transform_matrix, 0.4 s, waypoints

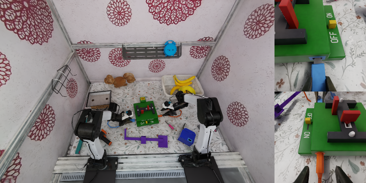R 332 -143 68, -11 82 -56, 99 14 0, 41. L 290 124 30, 7 -81 -59, -100 -9 0, 21. Camera -121 67 881, 64 -1 -77, -3 -100 -2
right matrix: -0.078 0.991 -0.111 0.332 0.554 0.136 0.821 -0.143 0.829 0.002 -0.560 0.068; gripper: 0.041
left matrix: 0.051 -0.996 0.069 0.290 -0.586 -0.085 -0.806 0.124 0.809 0.001 -0.588 0.030; gripper: 0.021

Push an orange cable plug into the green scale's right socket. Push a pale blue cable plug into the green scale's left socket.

right matrix: -0.060 0.992 -0.114 0.329 0.576 0.128 0.807 -0.155 0.815 -0.018 -0.579 0.071; gripper: 0.042
left matrix: 0.044 -0.996 0.074 0.293 -0.586 -0.085 -0.806 0.113 0.809 -0.008 -0.587 0.032; gripper: 0.000
